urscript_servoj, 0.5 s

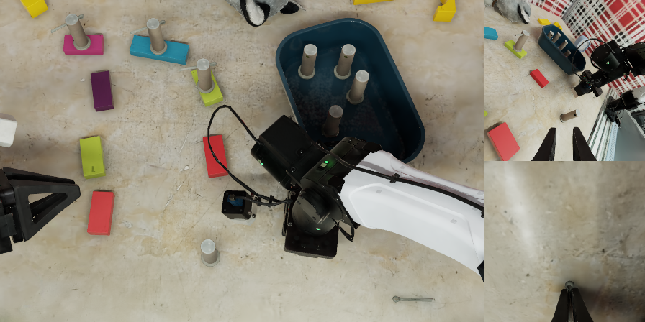R joints 44 101 57 -42 -3 -38, 217 -80 13, 1 9 -100, 99 -14 0, 3. L joints 18 64 34 -45 71 31, 225 208 168, 37 -87 -32, -59 -49 64, 15. Camera -2 0 853, 36 0 -93, 0 -100 0
servoj([0.7754, 1.7693, 1.0014, -0.7285, -0.0497, -0.6695]) # right
rq_move(246) # right
servoj([0.3108, 1.1174, 0.6006, -0.7790, 1.2324, 0.5356]) # left
rq_move(212) # left

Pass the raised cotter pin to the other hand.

servoj([0.7854, 1.6820, 1.0457, -0.8171, -0.0139, -0.4512]) # right
rq_move(255) # right
rq_move(213) # left
